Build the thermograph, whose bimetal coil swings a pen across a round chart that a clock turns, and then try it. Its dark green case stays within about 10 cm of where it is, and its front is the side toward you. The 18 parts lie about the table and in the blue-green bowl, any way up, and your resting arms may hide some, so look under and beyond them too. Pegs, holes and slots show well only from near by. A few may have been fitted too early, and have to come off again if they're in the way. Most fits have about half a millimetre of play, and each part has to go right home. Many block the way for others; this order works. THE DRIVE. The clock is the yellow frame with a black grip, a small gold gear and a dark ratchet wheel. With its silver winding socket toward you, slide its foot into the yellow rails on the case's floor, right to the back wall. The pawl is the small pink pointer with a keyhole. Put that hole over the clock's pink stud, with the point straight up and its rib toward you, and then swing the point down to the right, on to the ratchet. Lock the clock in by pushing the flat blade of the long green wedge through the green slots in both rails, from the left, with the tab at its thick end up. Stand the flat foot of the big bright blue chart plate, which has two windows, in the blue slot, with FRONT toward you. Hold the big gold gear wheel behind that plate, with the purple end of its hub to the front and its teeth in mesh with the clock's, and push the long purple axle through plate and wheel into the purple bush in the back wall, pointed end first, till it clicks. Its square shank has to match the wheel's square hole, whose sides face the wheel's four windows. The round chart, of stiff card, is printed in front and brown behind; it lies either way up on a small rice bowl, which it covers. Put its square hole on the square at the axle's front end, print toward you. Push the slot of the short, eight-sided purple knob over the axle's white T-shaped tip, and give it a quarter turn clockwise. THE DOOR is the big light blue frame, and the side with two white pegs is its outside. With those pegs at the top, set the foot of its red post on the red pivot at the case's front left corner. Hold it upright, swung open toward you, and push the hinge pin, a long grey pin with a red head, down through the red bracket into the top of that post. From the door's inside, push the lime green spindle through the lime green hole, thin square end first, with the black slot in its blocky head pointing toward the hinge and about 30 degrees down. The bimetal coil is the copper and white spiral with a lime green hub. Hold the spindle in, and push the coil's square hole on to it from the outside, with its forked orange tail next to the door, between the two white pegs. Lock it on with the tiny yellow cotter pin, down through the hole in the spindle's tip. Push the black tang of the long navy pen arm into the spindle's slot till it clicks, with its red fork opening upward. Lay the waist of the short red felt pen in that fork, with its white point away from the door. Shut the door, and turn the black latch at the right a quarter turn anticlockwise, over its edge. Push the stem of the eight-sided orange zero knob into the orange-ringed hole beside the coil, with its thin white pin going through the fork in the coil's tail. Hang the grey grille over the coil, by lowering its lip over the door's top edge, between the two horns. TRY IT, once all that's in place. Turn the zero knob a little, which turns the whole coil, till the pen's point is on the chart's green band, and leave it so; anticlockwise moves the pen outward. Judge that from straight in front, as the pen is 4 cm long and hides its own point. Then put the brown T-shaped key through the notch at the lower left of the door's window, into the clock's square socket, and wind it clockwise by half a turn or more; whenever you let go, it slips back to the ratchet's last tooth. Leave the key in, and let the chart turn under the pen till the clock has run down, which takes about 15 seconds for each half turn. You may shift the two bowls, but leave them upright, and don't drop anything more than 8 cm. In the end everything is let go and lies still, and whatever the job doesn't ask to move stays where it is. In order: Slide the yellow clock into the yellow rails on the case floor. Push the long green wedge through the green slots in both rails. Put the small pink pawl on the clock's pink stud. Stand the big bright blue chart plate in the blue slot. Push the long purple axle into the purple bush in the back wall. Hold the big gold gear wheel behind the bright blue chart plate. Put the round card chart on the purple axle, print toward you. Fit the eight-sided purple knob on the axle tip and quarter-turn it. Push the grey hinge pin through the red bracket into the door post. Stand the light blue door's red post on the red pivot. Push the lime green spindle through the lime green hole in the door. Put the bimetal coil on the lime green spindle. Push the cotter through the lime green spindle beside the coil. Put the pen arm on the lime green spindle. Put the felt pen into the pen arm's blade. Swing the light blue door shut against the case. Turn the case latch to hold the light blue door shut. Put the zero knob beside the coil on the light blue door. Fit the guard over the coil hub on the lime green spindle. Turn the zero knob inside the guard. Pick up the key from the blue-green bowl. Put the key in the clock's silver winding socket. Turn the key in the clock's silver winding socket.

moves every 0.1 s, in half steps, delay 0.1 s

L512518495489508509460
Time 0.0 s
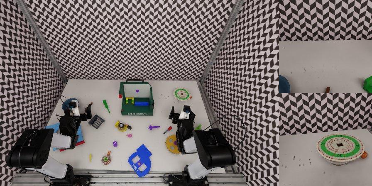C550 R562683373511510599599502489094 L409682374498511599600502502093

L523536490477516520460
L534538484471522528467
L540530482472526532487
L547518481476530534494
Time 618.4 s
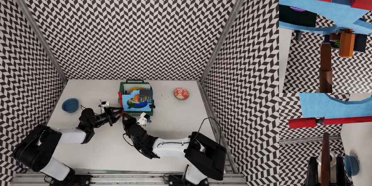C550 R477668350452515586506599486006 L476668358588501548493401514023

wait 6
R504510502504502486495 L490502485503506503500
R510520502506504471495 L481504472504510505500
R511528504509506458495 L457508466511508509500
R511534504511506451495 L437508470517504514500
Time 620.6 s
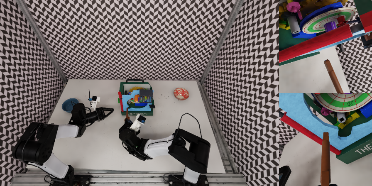C550 R480684352477527594573568499006 L458680365586517549536412467023

R510530496512506447494 L481532543533506532500
R510530496512506447494 L482532540529504528500
R507526496511504451494 L485528534521504521500
R506524495512504455494 L488522529514502517500
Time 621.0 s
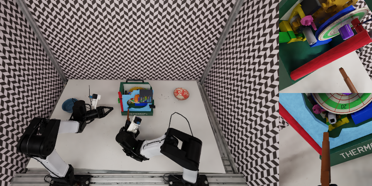C550 R481689352485526595588548500006 L456685371584521550547425453023

R506518495508504467494 L490512522509502511500
R505516496509504471494 L493510517505500506500
R505512496509504474494 L493508514
R505514496508504472494 L495508512
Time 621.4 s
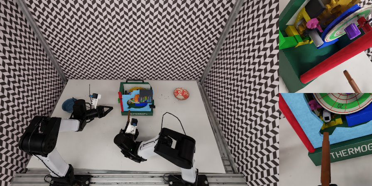C550 R482693352491525596595532501006 L455686372583523550550430449023

R503510495506502479494 L495506512
R503508495504502483494 L495506512
R500510494503502485494 L495506510
R500514494503502485494 L497504505
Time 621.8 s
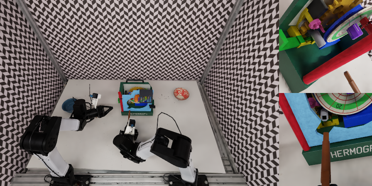C550 R482695352494523597597523500006 L455686374583523551551431449023

R499512493502500487494
R502510493501500492494
R502504493
R502504493
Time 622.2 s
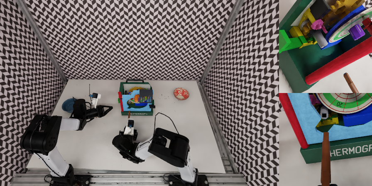C550 R482696352495523597598518500006 L454687374583523551551431449023

R502504493
R502504493
R503504495
R505504496
R504504499
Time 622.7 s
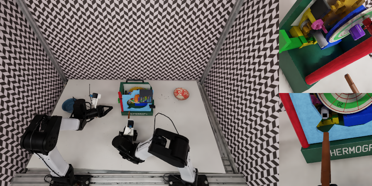C550 R482696352495523597598518500006 L454687374583523551551431449023

R503504497
R503504497
R503504497
R504504499
R504504499
R503504500
R503504500
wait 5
R494502521498496501494
R487502540497494503494
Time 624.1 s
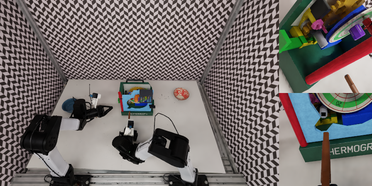C550 R482696351496523597599517500006 L454687374583523551551431449023

R489500555498494504494
R490492562499498508494
R485484550501498510494
R478482530502496511494
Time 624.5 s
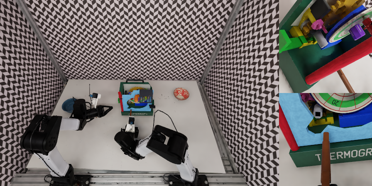C550 R484699357497525597599514499006 L454687374583523551551431449023

R476480524502494511494
R476482534502494511494
R476482542502496511494
R475482548502496514494
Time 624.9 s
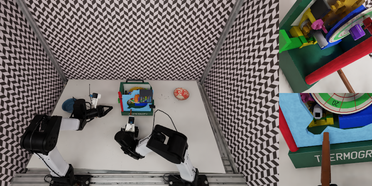C550 R484699358498525597599512499006 L454687374583523551551431449023

R475480548502496514494
R475480553500494516494
R477480559500494518494
R477480565500494518494
